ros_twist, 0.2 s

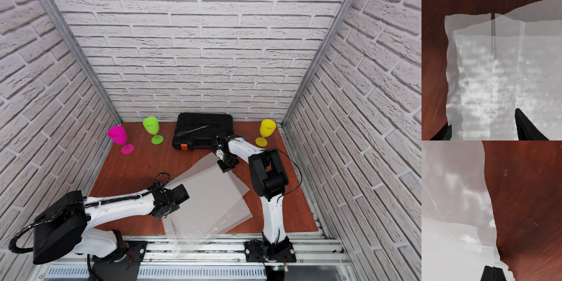R 370 -154 16, -3 -1 -100, 47 -88 -1, 0. L 170 145 22, 24 15 -96, 47 -88 -2, 61. Camera -52 -54 805, 63 -1 -78, 0 -100 1

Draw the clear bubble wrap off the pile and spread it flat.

right_twist: {linear: {x: -0.004, y: 0.004, z: 0.003}, angular: {x: 0.00, y: 0.00, z: 0.00}}
right_gripper: {position: 0.000}
left_twist: {linear: {x: -0.002, y: 0.004, z: 0.016}, angular: {x: 0.39, y: 0.20, z: -0.01}}
left_gripper: {position: 0.055}
